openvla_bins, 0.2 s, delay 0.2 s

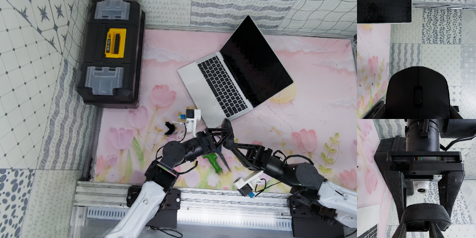R 170 86 620, -89 -45 11, 1 -25 -97, 27. L 142 46 621, 91 -39 12, 2 -26 -97, 57. Camera 836, 0 -24 -97

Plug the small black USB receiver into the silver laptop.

130 128 128 128 127 128 9 128 127 127 129 128 128 127
